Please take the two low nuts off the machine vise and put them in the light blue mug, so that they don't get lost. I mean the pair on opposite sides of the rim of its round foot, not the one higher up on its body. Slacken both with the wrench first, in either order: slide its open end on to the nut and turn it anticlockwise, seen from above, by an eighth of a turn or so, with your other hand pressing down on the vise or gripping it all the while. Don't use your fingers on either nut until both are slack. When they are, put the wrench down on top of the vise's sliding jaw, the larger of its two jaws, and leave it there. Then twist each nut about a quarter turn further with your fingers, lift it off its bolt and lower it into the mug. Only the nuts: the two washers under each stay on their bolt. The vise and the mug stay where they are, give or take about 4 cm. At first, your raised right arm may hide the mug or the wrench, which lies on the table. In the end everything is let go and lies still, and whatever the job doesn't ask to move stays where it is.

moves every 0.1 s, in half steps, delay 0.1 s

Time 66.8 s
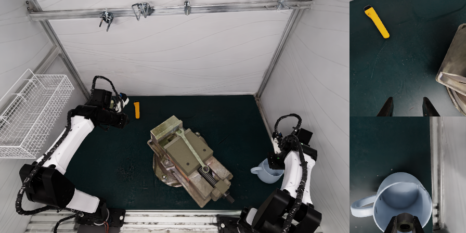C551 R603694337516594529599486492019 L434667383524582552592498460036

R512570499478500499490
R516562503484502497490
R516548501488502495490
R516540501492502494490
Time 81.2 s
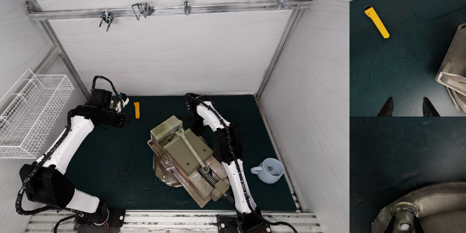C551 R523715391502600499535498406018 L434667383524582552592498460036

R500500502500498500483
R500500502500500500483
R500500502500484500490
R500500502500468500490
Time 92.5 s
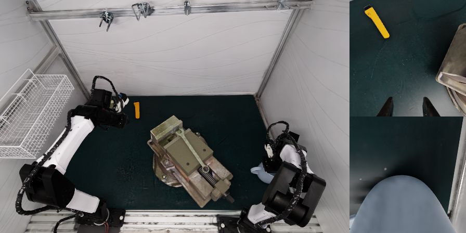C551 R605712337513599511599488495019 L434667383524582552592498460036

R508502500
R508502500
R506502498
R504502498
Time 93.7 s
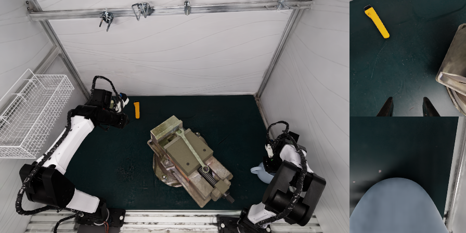C551 R606713337515598511599486495025 L434667383524582552592498460036

hold
hold
R498482500
R496468498
R492438496504500500500
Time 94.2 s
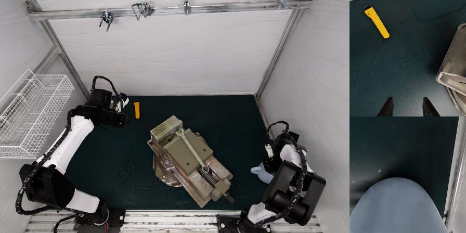C551 R606713337515598510599486495025 L434667383524582552592498460036

R490414496510500500500
R490388496520500497500
R488376495524500499500
R481386479534500502512
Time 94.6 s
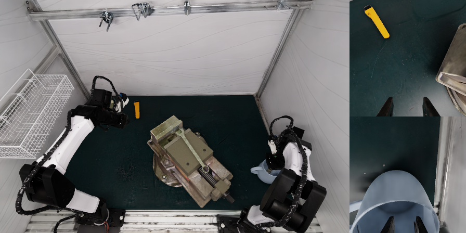C551 R606700337517597515599484494025 L434667383524582552592498460036

R476400461542498504512
R470428451542496504507
R464450452538492504500
R467480473524490507500
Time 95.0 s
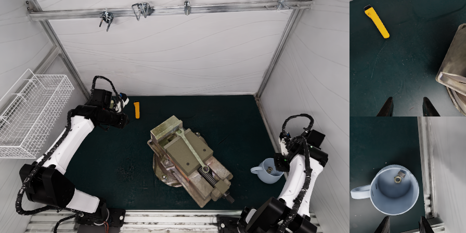C551 R605684330520592534598483488035 L434667383524582552592498460036

R476496493512490507500
R482502507508490506500
R486504507506494506500
R488502505504496504500
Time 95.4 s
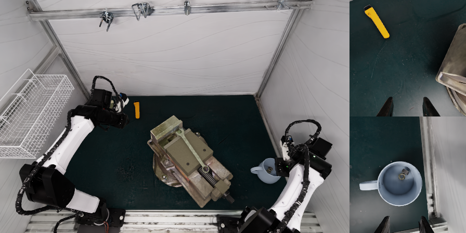C551 R603682328518590540598486489035 L434667383524582552592498460036

R490502506504496504500
R492500504
R496500502
hold
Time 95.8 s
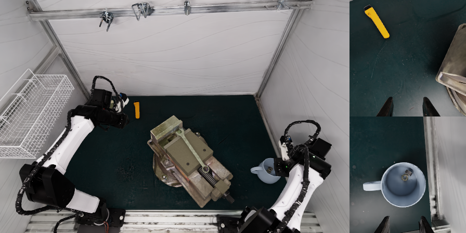C551 R602682328515590541599488490035 L434667383524582552592498460036

hold
hold
hold
hold
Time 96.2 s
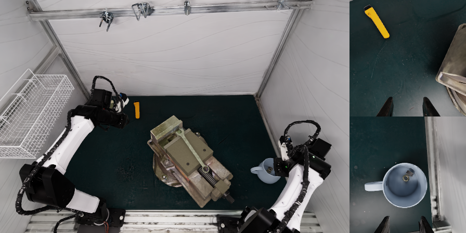C551 R601682328515590542599488490035 L434667383524582552592498460036

hold
hold
hold
hold
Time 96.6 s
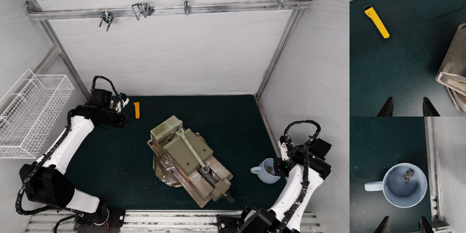C551 R601682328515590542599488490035 L434667383524582552592498460036

hold
hold
hold
hold
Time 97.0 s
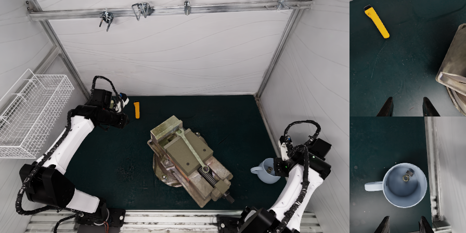C551 R601682328515590542599488490035 L434667383524582552592498460036

hold
hold
hold
hold
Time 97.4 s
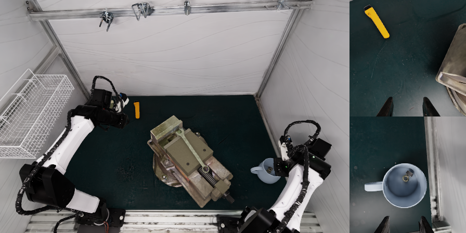C551 R601682328515590542599488490035 L434667383524582552592498460036

done
